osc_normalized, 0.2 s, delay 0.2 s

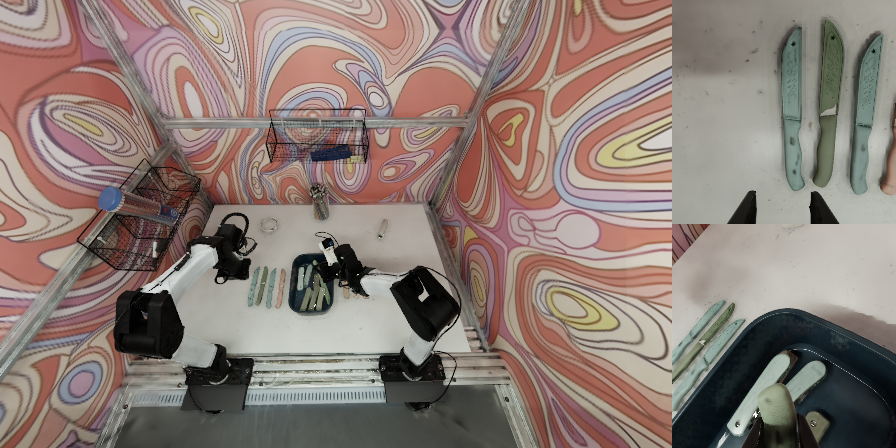R 327 -1 99, 46 71 -53, 60 -69 -41, 18. L 287 274 109, 13 0 -99, -1 -100 0, 30. Camera -120 -68 896, 64 0 -77, -1 -100 -1

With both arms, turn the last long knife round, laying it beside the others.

[-0.012, -0.003, 0.037, -0.025, 0.016, -0.009, 1.00, 0.000, 0.000, 0.000, 0.000, 0.000, 0.000, 0.36]
